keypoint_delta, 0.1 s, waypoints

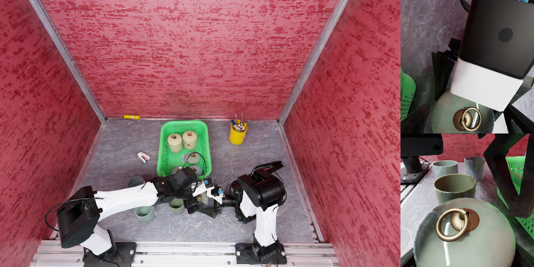R 19 870 301, -97 21 9, 9 0 100, 88. L 12 816 299, 61 78 15, 25 -1 -97, 88. Camera 923, 1 78 62, 100 -1 0

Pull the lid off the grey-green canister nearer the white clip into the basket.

R501501499501500503500502494 L500500500500500505501500495
